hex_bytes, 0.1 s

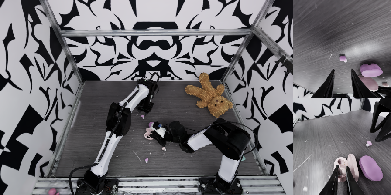R 40 834 380, -83 46 32, 37 2 93, 19. L -15 819 524, -10 99 -5, 92 7 -38, 40. Camera 879, 1 78 62, 100 -1 0

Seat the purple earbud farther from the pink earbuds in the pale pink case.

7EB80280E800800800D3280680183680080080093C
